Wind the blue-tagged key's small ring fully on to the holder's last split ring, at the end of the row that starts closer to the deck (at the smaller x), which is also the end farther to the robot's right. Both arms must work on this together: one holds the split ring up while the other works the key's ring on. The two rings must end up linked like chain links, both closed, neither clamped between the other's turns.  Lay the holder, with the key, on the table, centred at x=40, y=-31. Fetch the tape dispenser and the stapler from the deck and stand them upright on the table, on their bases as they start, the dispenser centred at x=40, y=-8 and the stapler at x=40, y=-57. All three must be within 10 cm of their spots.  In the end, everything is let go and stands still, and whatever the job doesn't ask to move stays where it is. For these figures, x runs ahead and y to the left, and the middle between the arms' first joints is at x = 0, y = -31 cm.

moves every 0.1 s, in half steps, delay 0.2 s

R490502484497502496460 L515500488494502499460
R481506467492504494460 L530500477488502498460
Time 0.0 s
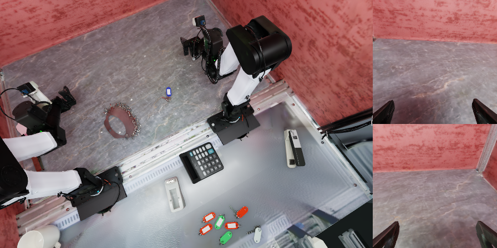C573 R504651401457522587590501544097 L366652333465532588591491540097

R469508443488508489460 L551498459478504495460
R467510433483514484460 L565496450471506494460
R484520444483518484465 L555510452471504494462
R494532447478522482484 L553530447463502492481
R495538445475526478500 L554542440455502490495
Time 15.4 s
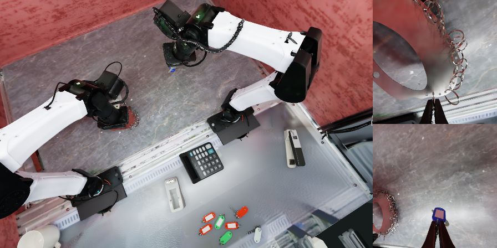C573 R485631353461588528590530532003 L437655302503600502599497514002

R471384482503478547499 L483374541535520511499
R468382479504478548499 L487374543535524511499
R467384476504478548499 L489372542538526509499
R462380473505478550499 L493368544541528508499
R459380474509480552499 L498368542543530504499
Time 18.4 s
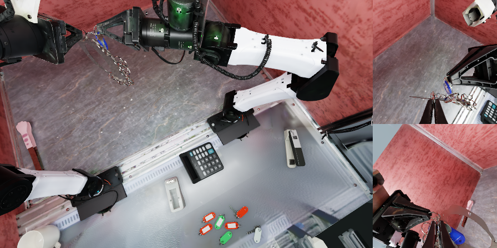C573 R452572327401493507498585553002 L444570323529565570592500462002

R502466488507500513499 L498506499
R505464491508500515500 L497504496
R506464492508500515499 L497502496
R507464490508500515499 L497498496
R506466489507498513499 L497496496
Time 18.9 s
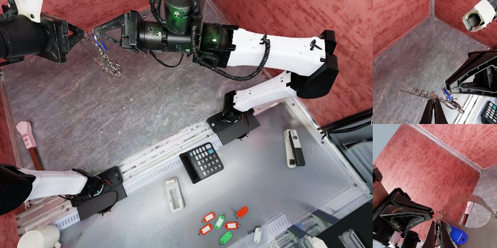C573 R451572326401493508499585553002 L444571323529566570592500462002

R506472492505498512499 L497498496
R506478497504500509500
R505484496503500506499
R504490497
R504496497
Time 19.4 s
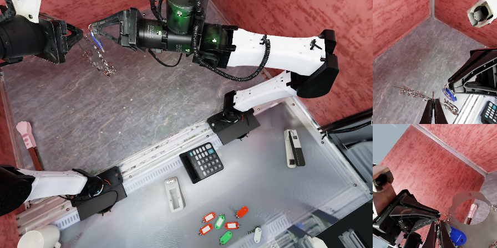C573 R452569325401488508494583555002 L444571323529565570592500462002

R503498499
hold
hold
hold
hold
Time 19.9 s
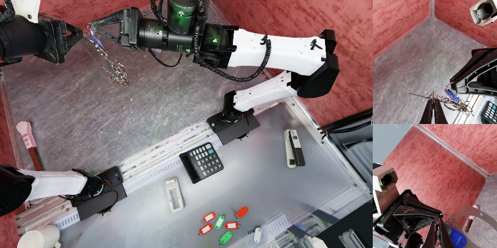C573 R452568325401487508493583556002 L444570323529565570592500462002

hold
hold
hold
hold
hold
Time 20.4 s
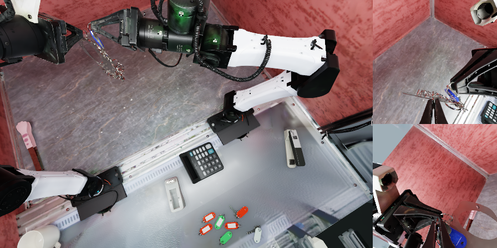C573 R452568324401487508493583556002 L444570323529565570592500462002

hold
hold
hold
hold
hold
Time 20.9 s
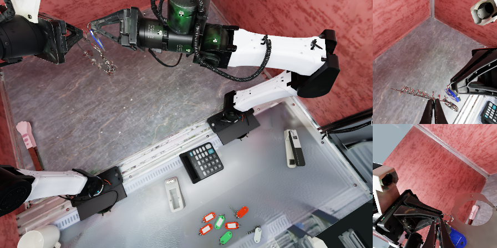C573 R452568324401487508493583556002 L444570323529565570592500462002

hold
hold
hold
hold
hold
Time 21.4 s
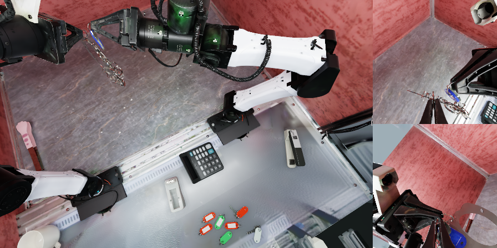C573 R452568324401487508493583556002 L444571323529565570592500462002

hold
hold
hold
hold
hold
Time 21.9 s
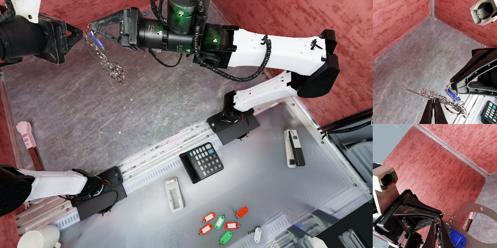C573 R452568324401487508494583556002 L444571323529565570592500462002

hold
hold
hold
hold
hold
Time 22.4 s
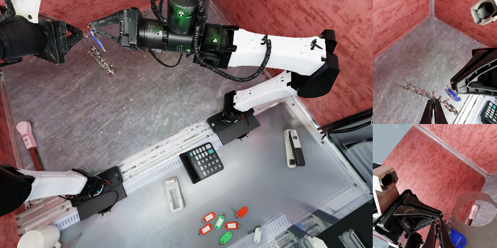C573 R452568324401487508494583556002 L444571323529565570592500462002

hold
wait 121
R496504500507500499500
R492508498514502499500
R489510499519502499500
R485512499526504498500
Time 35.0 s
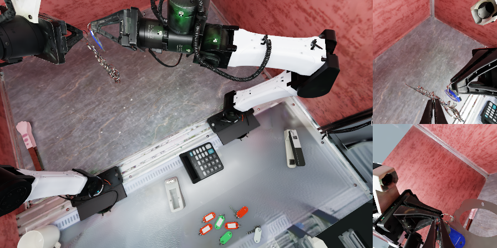C573 R452568324401487508494582557002 L444571323529565570592500462002

R479516500531504496500
R478518502534506495500
R480516503534506495500
R486512501530506498500
R490510502526504498500
